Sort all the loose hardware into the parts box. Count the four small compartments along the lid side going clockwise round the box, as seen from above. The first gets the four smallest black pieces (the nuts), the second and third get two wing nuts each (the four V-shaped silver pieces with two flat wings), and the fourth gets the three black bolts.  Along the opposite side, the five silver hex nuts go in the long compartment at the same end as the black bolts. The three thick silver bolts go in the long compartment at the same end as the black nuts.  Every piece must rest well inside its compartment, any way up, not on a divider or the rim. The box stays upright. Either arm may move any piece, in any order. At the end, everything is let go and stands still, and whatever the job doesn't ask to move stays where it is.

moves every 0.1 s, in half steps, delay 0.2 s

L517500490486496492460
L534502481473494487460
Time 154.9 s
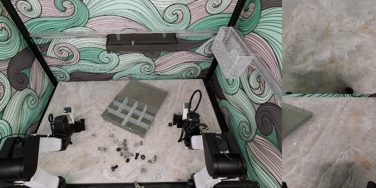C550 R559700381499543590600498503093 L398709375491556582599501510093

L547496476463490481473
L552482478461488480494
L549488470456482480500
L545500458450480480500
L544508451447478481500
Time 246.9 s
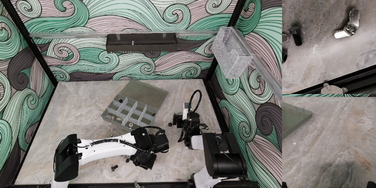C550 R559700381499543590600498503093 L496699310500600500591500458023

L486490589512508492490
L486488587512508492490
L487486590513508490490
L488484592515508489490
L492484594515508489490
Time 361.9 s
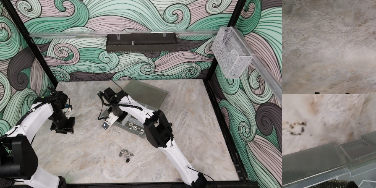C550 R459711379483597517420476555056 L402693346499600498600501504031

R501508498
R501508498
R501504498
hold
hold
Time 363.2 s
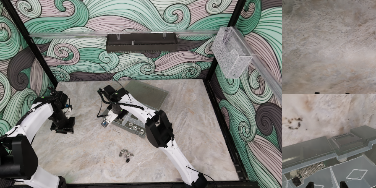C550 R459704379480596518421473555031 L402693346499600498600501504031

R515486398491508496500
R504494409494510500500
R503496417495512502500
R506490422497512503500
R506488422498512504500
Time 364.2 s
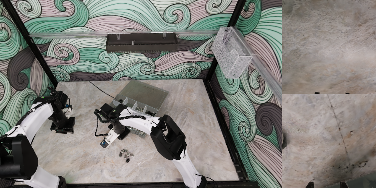C550 R466707346490599506424489564031 L402693346499600498600501504031

R510490448497508501500
R505484457499506502500
R504482463501506503500
R503482467500506504500
R507484466
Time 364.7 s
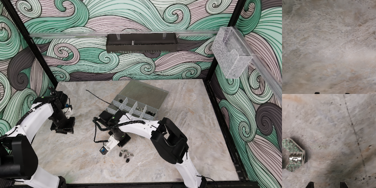C550 R467710339492600503427492567031 L402693346499600498600501504031

R505484467499504502500
R504482469
R503482471
R506484468
R506484470499502502500
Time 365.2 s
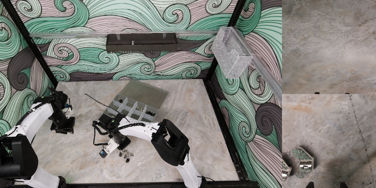C550 R468711335492600503428493569031 L402693346499600498600501504031

R503482476
R500480483
R503480486
R503480486
R503480486
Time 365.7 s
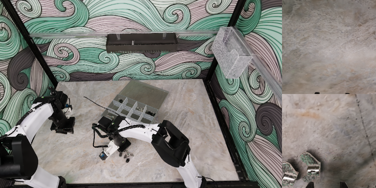C550 R468711333493600502428493569031 L402693346499600498600501504031

R503480486
R503482488
R502488490
R502496494
R503504497
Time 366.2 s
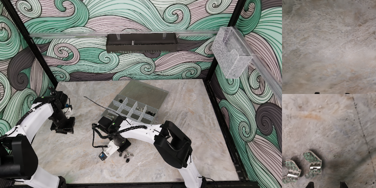C550 R468709332491600503429491570031 L402693346499600498600501504031

R503504499
R503504499
R503504499
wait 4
R506520500496508494494
R513538501493514491494
R515554500491512485500
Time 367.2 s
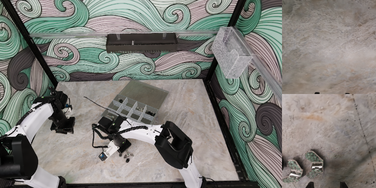C550 R468709331491600503429491570030 L402693346499600498600501504031

R519570497490508483500
R519566495490504483500
R517554496493504486500
R509534499495502491500
R507526503496502494500
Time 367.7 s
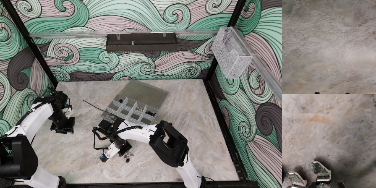C550 R470716330497600499432499573026 L402693346499600498600501504031

R507522503498502495500
R506522502498502495500
R506522502498502495500
R506520502498502495500
R506518502498502495475
R501510503499500497475
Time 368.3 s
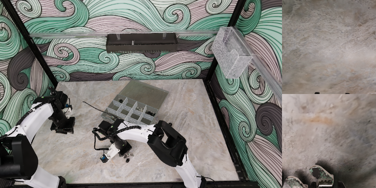C550 R470717330499600498432501573026 L402693346499600498600501504031

R501506503500500500483
R499506502498500499483
R499468502498500499483
R499432502
R499392502
R502364501
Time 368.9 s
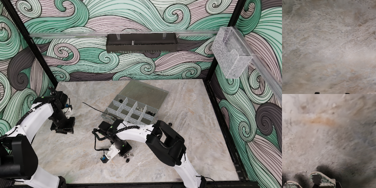C550 R471718330501600497432503574018 L402693346499600498600501504031

R508390497
R518422492
R521450491
R515458495
R507458499
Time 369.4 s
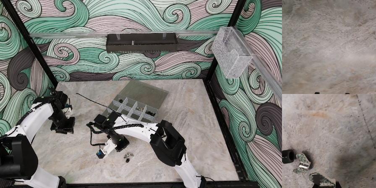C550 R469706331502600496432504574018 L402693346499600498600501504031

R504458502504500506490
R501460503504500506490
R497470501504500506490
R497484503
hold
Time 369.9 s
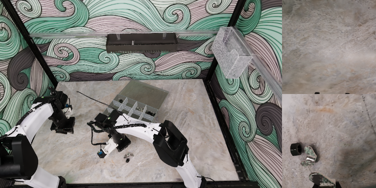C550 R471701330502600497433504574018 L402693346499600498600501504031

R499504502
R499504502
R499504502
R497504501
R497504501
R499504502
R499504502
R497504501
hold
R501502530505512504490
R505498558509524506490
R506496582513536510490
R505494595515542510490
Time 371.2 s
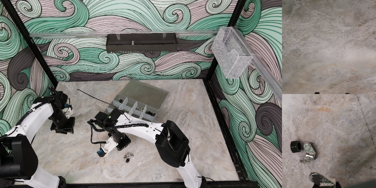C550 R471700332500600498434502575018 L402693346499600498600501504031

R503498594517542511490
R501502593515542510490
R501508593514542512490
R500508597514542512490
R500506597514542514490
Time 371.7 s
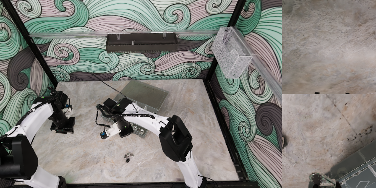C550 R473696349492600506455491589018 L402693346499600498600501504031

R497504598515544517490
R497502598514544519490
R497504598514544519490
R495502602513542520490
R495502602513542520490
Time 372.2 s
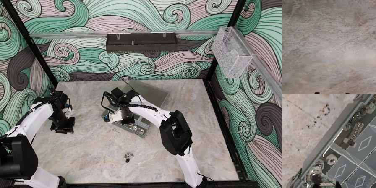C550 R475696367486598516481482597018 L402693346499600498600501504031

R495500602513542522490
R495500602512542524490
R494500601511542526490
R493498603510542528490
R490500599510540528490
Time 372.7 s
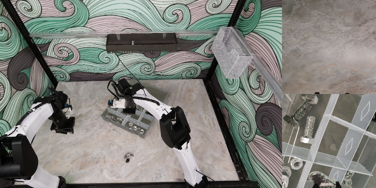C550 R477695385481595526509475596018 L402693346499600498600501504031

R489500597510538530490
R487506585508534529490
R486510576508530529490
R484526560505524524490
R483536547503518519490
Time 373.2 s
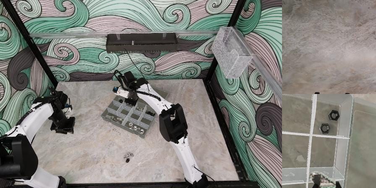C550 R480694402476590535535474590018 L402693346499600498600501504031

R480546533501512513490
R479550524501508509490
R482546518500504506490
R483540515
R486538514498502504490
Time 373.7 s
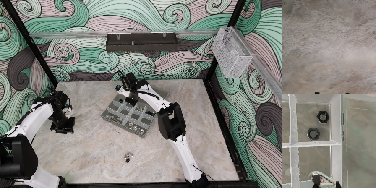C550 R480701407475590536544478587018 L402693346499600498600501504031

R486534514
R487534512
R487530512500502504490
R487528512
R487534510499502502490
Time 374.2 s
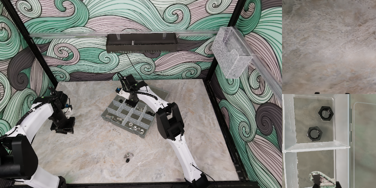C550 R480706407476591534545479587018 L402693346499600498600501504031

R487530510
R487524510
R487514510
R489514511
R489514511
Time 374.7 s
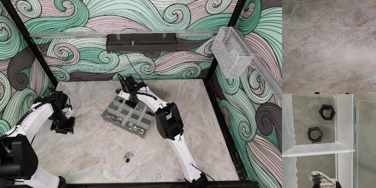C550 R480709407477592533545480587018 L402693346499600498600501504031

R490514509
R491512507
R491508505501500503514
R495506502501500503507
R497504501500500500505
R499504497
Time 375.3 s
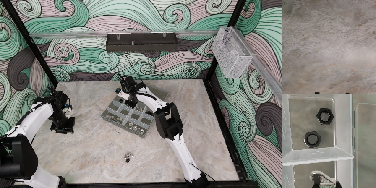C550 R479710408476591534546480587023 L402693346499600498600501504031

hold
hold
hold
R500472500503500503500 L518504492501494498506
R499442502509500506500 L538508487501490498506
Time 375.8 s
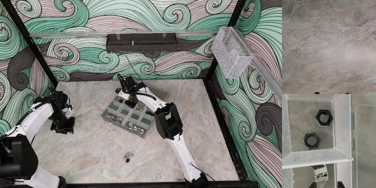C550 R479710409476591534546480586025 L402693346499600498600501504031

R498420504511500509500 L551510482501486498500
R512398492504510510500 L563510478503480497500
R526374483498520510500 L567508478504474495500
R525378482498518510500 L550506484504476495500
R542392472495520511500 L554506485505474493500
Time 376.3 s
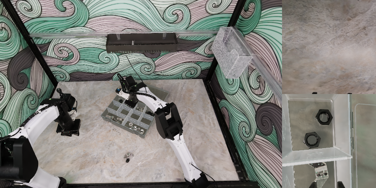C550 R479709408476591534548481586025 L410695343499600497600502508036

R563418456492522510500 L561510484505472493500
R580442442486526507500 L577512475505470493500
R583454439484528507500 L581512475505468493500
R577458443486530507500 L579512476505464493500
R573460441488528508500 L578512478505462493500
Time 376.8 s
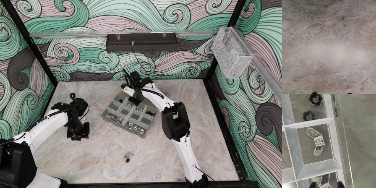C550 R489698402478593531560488579025 L423697338501600498598500519036

R573462441489528506500 L579514476504462491500
R573462441489528506500 L579514476504462491500
R575462444491530507500 L579514476504462491500
R576466440489530506500 L581514477501462492500
R578468436488530504500 L581518477501462492500
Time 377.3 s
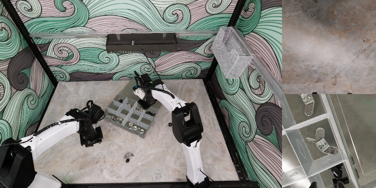C550 R504697392482595524574496568025 L440700332504600501594496534036

R576470436488528504500 L579522476499462493500
R575474431486528503500 L580522478499462493500
R576476429486528503500 L582522479499462493500
R578478430485530500500 L583518482499462493500
R577480428485530500500 L588514486501464492500
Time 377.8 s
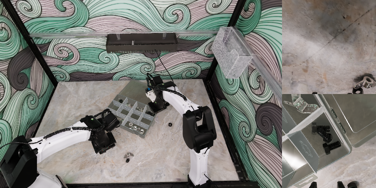C550 R519696383486597519585502552025 L456703325507600502587493549036

R577480428486530498500 L591510489502464490500
R578482424486528498500 L589510488502464490500
R578484424484528498500 L587510488502464490500
R578486424484528496500 L587512488503464493500
R576488423484528496500 L562506495502472494500
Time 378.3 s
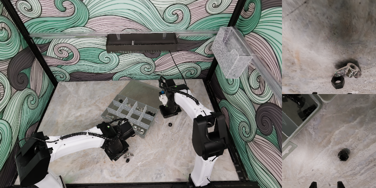C550 R534695373490599513594505534025 L472706319509600503577491563036

R578488419484528496500 L535502503504480495500
R556488436487520495500 L513500512503486497500
R550488440490518494500 L506498511503492499500
R547492443490516494500 L504500510503494499500
R550492440488516493500 L505500509
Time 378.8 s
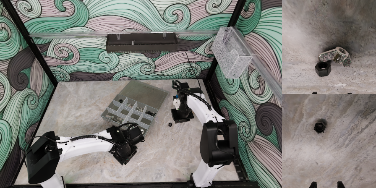C550 R548694364492599508599506516025 L482708317512599504569489572036

R541490452491512494500 L505500509
R534490453491510494500 L504500506
R530492454491508494500 L503500503
R530492454491508494500
R529492456491508494500
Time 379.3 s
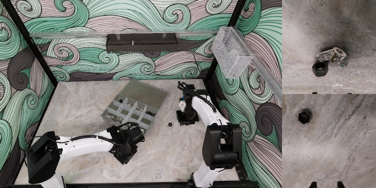C550 R554694359494600505600506508025 L482708318512599506567488573036

R526492457491506494500
R524492458491506494500
R524492458491506494500
R524492458491506494500
R518492460493504495500
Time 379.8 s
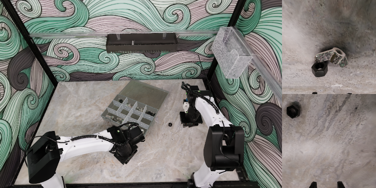C550 R558694357495600503600505503025 L482708318512599506567488573036

R514492465493502495500
R509492467495502496500
R508492469495500496500
R508492469495500496500
R508492469495500496500
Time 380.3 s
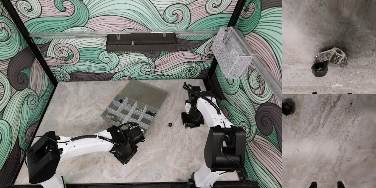C550 R560694355496600503600504501025 L482708318512599506567488573036

R508494475
R505496483
R504502491
R502502496
hold
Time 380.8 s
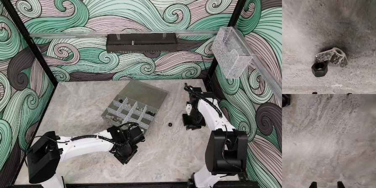C550 R561693352497600501600503500025 L482708318512599506567488573036

hold
hold
L494520498495496507500
L491538496493492512500
L485554494489492517500
L482556491488494519500
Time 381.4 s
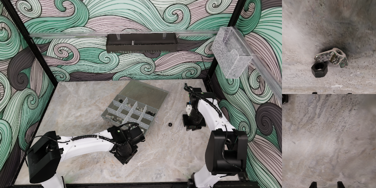C550 R561693351498600500600502500025 L482709318511599505567489573036

L484542491492496514500
L487528495494498510500
L491514496498498506500
L493508497
L493504497
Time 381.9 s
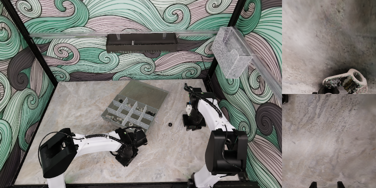C550 R561693351498600500600502500025 L480718317501600500566500575036

L493504497
L493504497
L493504497
L493504497498500504464
L493504497498500504464
L493504497499500502478
L494504498497500501478
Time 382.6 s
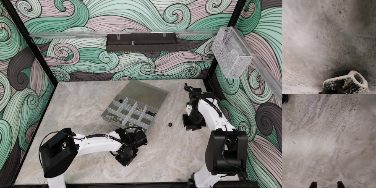C550 R561693351498600500600502500025 L480718317501600500565500576022

L493468497497500501478
L493432495
L495392496
L504360502
L501384498
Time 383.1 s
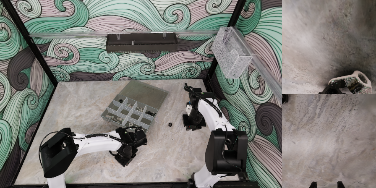C550 R561693351498600500600502500025 L479716316498600498565503576022

L490426494
L481468488
L485482490
L493480495
L497480497
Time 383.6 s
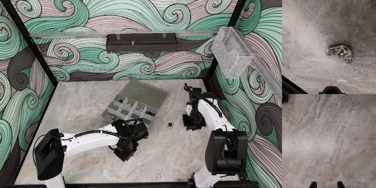C550 R561693351498600500600502500025 L480702317499600499565501576022

L501482498
L503482499
L504486500
L506492500
L506496502
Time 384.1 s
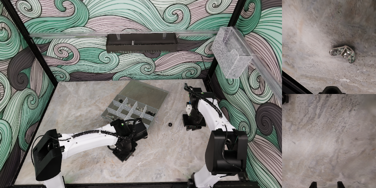C550 R561693352498600501600502500025 L479700316499600499565502576022

L504500502
hold
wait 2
L497500529504512500490
L492498557510522497490
L489496582514532497490
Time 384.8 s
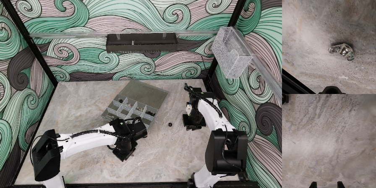C550 R561693352498600501600502500025 L479699317500600499565501576022

L488498592518538499490
L491500596520544499490
L493504597521546502490
L491510596520546504490
L491514598520546504490
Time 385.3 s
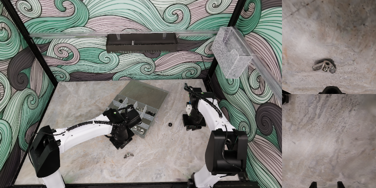C550 R561693352498600501600502500025 L476696331504600505576493565022

L493514598520546504490
L494512601522546505490
L495512602523546507490
L495510602523546507490
L495510604523546507490
